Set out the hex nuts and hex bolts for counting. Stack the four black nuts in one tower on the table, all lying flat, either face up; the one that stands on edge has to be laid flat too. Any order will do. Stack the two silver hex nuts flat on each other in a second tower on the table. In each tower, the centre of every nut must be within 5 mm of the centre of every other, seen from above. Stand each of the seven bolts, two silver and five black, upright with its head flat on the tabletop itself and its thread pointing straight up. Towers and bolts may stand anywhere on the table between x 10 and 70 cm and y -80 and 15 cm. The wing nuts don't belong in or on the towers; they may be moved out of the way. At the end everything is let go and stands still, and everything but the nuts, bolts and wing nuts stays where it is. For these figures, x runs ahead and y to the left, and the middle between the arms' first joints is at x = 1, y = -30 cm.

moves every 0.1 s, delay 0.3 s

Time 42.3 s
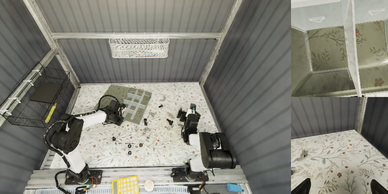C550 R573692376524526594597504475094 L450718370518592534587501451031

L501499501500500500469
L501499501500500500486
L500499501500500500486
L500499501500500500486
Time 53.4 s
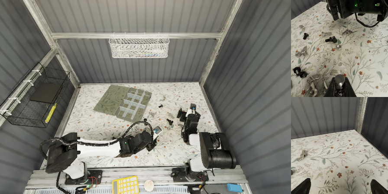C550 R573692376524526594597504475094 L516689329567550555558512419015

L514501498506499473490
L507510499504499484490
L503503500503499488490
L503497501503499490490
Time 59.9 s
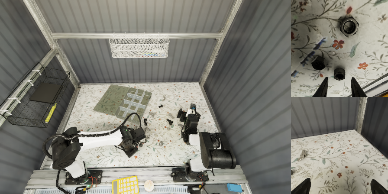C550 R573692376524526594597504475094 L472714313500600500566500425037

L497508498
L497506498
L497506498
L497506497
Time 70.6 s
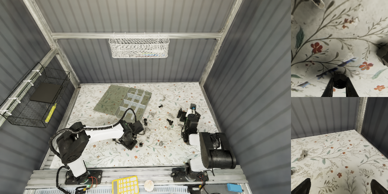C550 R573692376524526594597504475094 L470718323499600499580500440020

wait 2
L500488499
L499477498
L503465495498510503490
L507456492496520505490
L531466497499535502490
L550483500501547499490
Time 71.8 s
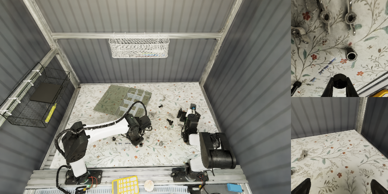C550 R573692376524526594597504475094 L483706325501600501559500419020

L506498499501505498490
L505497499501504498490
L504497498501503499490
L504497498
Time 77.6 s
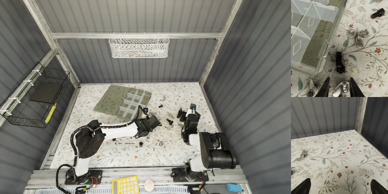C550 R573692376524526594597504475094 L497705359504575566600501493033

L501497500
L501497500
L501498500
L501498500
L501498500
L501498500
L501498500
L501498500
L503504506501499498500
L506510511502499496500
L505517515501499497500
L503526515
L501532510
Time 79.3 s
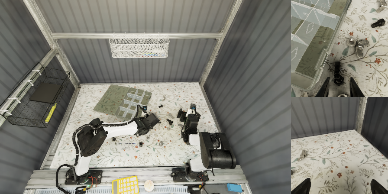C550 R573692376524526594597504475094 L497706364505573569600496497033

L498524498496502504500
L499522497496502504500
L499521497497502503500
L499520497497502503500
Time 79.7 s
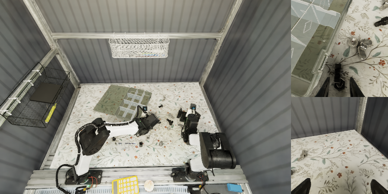C550 R573692376524526594597504475094 L497709366504573569600497497033

L499520497497502503500
L499518496497502503500
L499512497497501502500
L500504499
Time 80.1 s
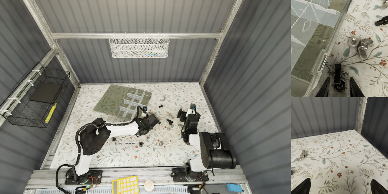C550 R573692376524526594597504475094 L497711366504573568600498497033

hold
hold
hold
L500499500500500500468
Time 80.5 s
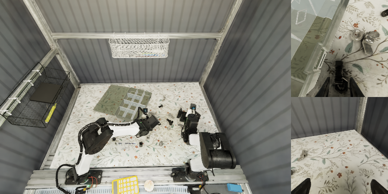C550 R573692376524526594597504475094 L497715365503575566600500495033

L500499500500500500468
L500498500500500500487
L500499500500500500488
L500499500500500500488
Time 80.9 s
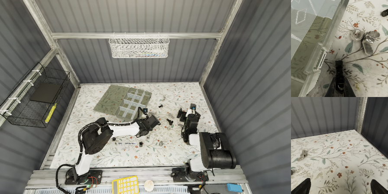C550 R573692376524526594597504475094 L497715365503575566600500495014

L500499500500500500488
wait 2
L499486499
L498472499499500502490
L482454486491500508490
L468436475483499513490
L450424464474495513490
L435424456466491513490
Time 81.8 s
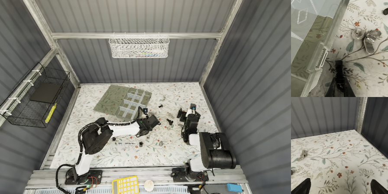C550 R573692376524526594597504475094 L496714364501577564600503495013

L430448452458486506490
L432470449452482500490
L440493456452480491490
L451503463455478484490
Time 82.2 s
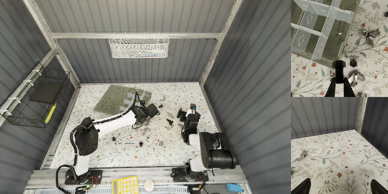C550 R573692376524526594597504475094 L487692359493588546599510497013

L457510470460476479490
L459514473462476476490
L458522475466476477490
L459526478469476477490
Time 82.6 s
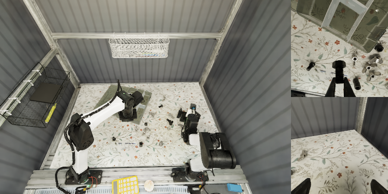C550 R573692376524526594597504475094 L467690354495600503599505517013

L467531482478482484490
L476532488487487490490
L490528491494494495490
L499526491495498498490
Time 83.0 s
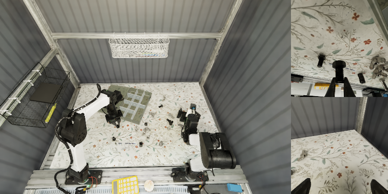C550 R573692376524526594597504475094 L448700350516594471589499546013

L502519489495500499490
L503516487493500499490
L502510485493500499490
L502506486494500499490
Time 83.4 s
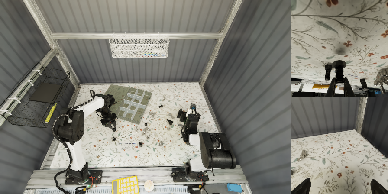C550 R573692376524526594597504475094 L443709349522592468585498553013

L502503487494500499490
L503502487494500499490
L503501487494500499490
L503501487494500499490
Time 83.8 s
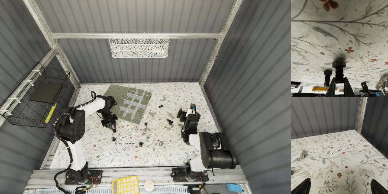C550 R573692376524526594597504475094 L443712348522592467585498552013

L502501488494499500490
L500501490495499500490
L500501492496500501490
L500501494497500501490
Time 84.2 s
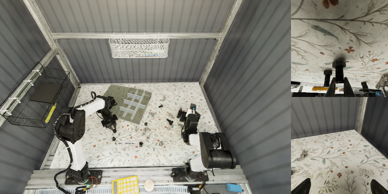C550 R573692376524526594597504475094 L443712348523591466585498553013

L499501496
L499501498
hold
hold
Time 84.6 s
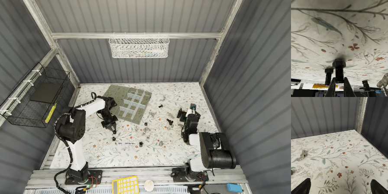C550 R573692376524526594597504475094 L443712346524590463585499553013

hold
L499501500500500501525
L499501500500500501525
L499501500500500501521
L499499502
L499499502
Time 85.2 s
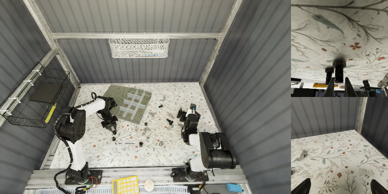C550 R573692376524526594597504475094 L443712345524590462585500553027

L500498502
L500498502
L500498502
L501498502
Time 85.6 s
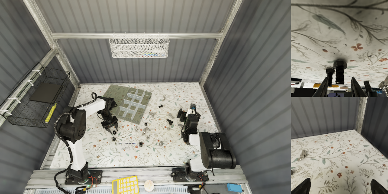C550 R573692376524526594597504475094 L443712345523589462585501553038

L500486501
L500474501
L500449494499503505500
L500429487497506510500
L522430504512514511500
L541441521525520511500
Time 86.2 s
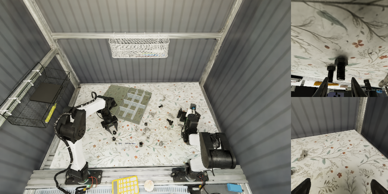C550 R573692376524526594597504475094 L443710345522589460585503553038

L558460531534525510500
L566474539538527510500
L569490542538525509500
L573499547539524507500
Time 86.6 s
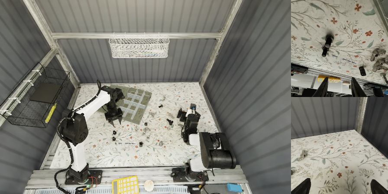C550 R573692376524526594597504475094 L454690349508596473593502538038

L580506552543520500500
L589508558546519493500
L578523549538515489500
L565538539529511487500
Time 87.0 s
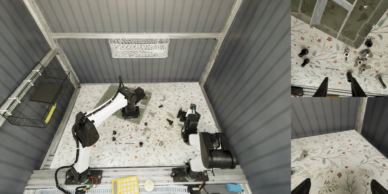C550 R573692376524526594597504475094 L478687356498600506600502509038

L529547518513507496500
L504545505504504503500
L499522505503502502500
L501507508504502500500
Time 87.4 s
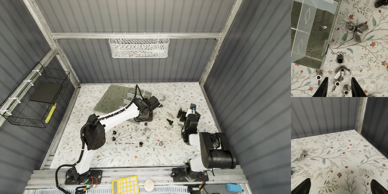C550 R573692376524526594597504475094 L497696361505595531600497493038

L506498512506502497500
L507496513506501497500
L507497512506501497500
L506496512506501498500
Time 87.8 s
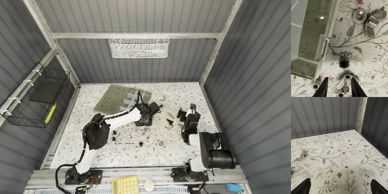C550 R573692376524526594597504475094 L495708359500596528600502491038

L506497510505501498500
L504498507504501498500
L502499505
L501500502
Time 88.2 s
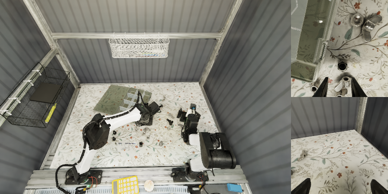C550 R573692376524526594597504475094 L496707361502595531600501490038

L500498500
L500498500
L499498499
L499498499
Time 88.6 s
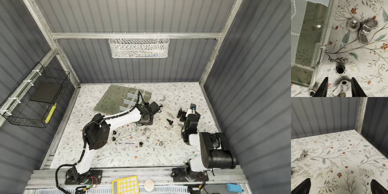C550 R573692376524526594597504475094 L497707362504594534599500489038

L500498499
L500497500
L500497499
L500497500
L500497500
L503504502501499499500
L507511504502498497500
L506518504501498497500
L503524503
L502524502500499500500
L501524500
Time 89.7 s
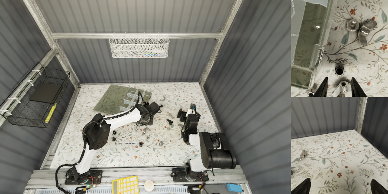C550 R573692376524526594597504475094 L498708363504594534599499489038

L501522500499499501500
L498523499
L499519500
L499516499
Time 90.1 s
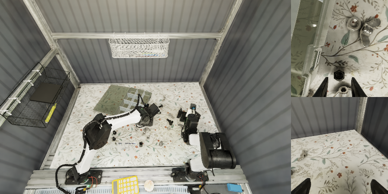C550 R573692376524526594597504475094 L498712363505594535599498489038

L501513500
L501513500
L500513500
L499513500
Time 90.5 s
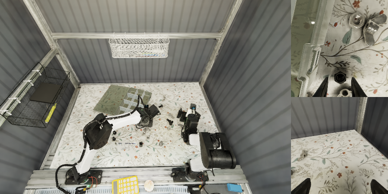C550 R573692376524526594597504475094 L497714363505594535599499489038

L499511500
L499507500
L500503500
hold
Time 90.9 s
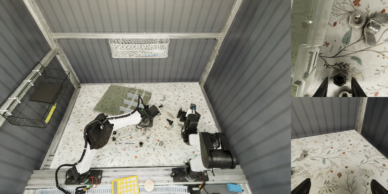C550 R573692376524526594597504475094 L498716363504594534599499490038

hold
hold
hold
L500500500499500501463
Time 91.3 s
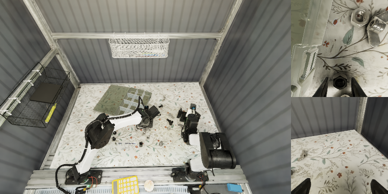C550 R573692376524526594597504475094 L498717363504594534600499490038

L500500500499500501463
L500500500499500501481
L500500500499500500481
L501499500500500500481
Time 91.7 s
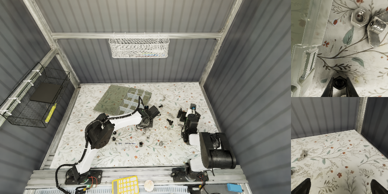C550 R573692376524526594597504475094 L497717363504594534600499490020

L501499499
hold
L499487500499500500490
L498474499
L494459484499497501490
L489448469499494500490
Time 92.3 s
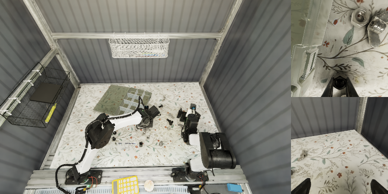C550 R573692376524526594597504475094 L497717363503594534600500491020

L486452447501492497490
L489455430504491494490
L486472421504491494490
L486488423503491494490
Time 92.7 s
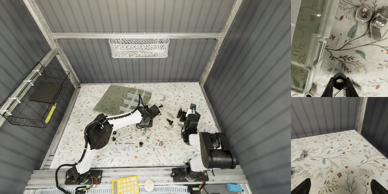C550 R573692376524526594597504475094 L495711358500595531600502494020

L485500442502495497490
L487504458502500499490
L494499480502500498490
L497494494503500497490
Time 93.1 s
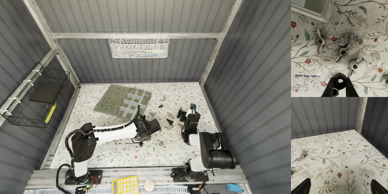C550 R573692376524526594597504475094 L491705332500595532600501497020

L499489501503499496490
L499489501503499496490
L498489501502500496490
L498489501502500497490
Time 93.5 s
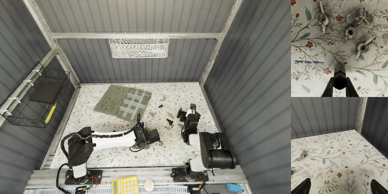C550 R573692376524526594597504475094 L489708325498595532600503497020

L498490501502500497490
L499495500
hold
L499502500
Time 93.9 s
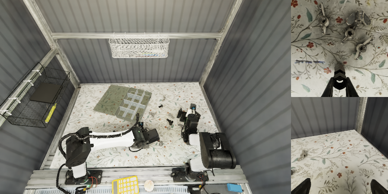C550 R573692376524526594597504475094 L489706325500594533600500497020

hold
hold
hold
hold
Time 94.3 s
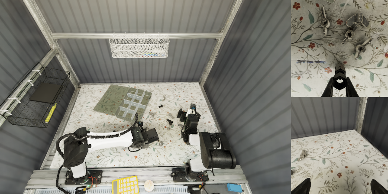C550 R573692376524526594597504475094 L489705325501594534600499497020

L501504500
L503508500500500500490
L501511500
L499512499
L499511498
L500507499
L501504500
L501504499
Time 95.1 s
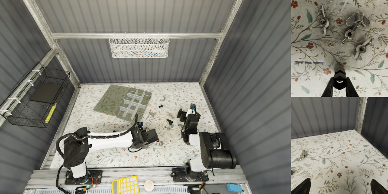C550 R573692376524526594597504475094 L489707325502594534600499497020

L500504499
L500504499
L500504499
L500504499
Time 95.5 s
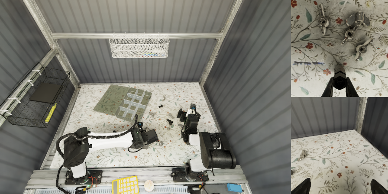C550 R573692376524526594597504475094 L489707325503594534600498498020

L500504499
L500504499
L500503500
hold
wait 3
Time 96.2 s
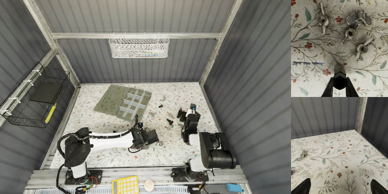C550 R573692376524526594597504475094 L489708325502594534600499498020

R496515494487498498460 L500500500500500501517
R491531487475496496460 L500500500500500501517
R485543474458490492460 L500499500500500501515
R479551462445484488476
R475544459442480486485 L499486500
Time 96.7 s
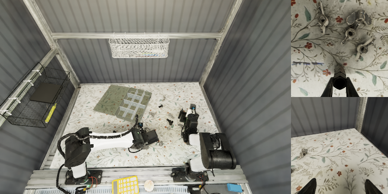C550 R572694375524530592597502475066 L489709325501594534600499498028

R473538457442478486500 L499475499
R472529456443475486500 L487468504498502498500
R473522456444474487500 L475464508497504495500
R473518456443472487500 L452463514498505493500
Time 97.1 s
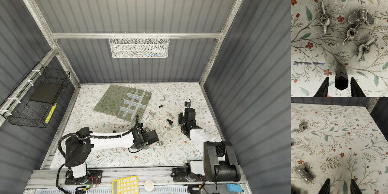C550 R567700372518562577598485490032 L488708325500594534600501498035

R473514455442471487500 L436466520499505492500
R473511455441470488500 L429472521501506492500
R475508454440470489500 L432475521503508491500
R477506456442472490500 L435477520506510492500
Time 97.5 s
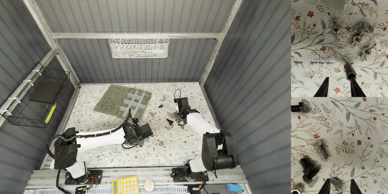C550 R557701369512588546594476523032 L479699328504594533600497498035

R479504458444473491500 L439477521509511493500
R478511480462480494500 L444477523512511494500
R477517501478486497500 L446477524515512495500
R487513498487492499500 L448477526517512498500
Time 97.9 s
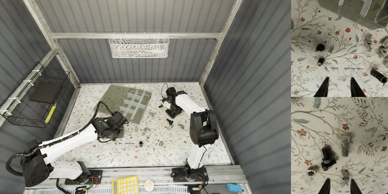C550 R546703370513599506580486558032 L452691336508593536600491500035

R495506491489496499500 L449475528520512499500
R502501482490498498500 L450473530522512503500
R502499481490498498500 L449473532524511505500
R503501480489498498500 L448472533525510509500
